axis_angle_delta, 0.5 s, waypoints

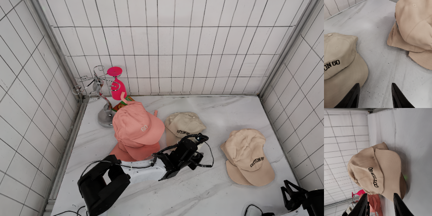R 149 -447 95, 94 16 -31, -31 -3 -95, 39. L 301 -98 117, 56 -60 -57, -74 -68 -1, 45. Camera -96 61 903, 64 0 -77, -1 -100 0

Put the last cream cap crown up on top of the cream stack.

right position: 0.0 0.0 0.0; rotation: -0.94 -0.17 0.31 0.1; gripper: 4.0
left position: -0.4 6.8 -3.1; rotation: 0.89 0.01 0.46 44.8; gripper: 4.5
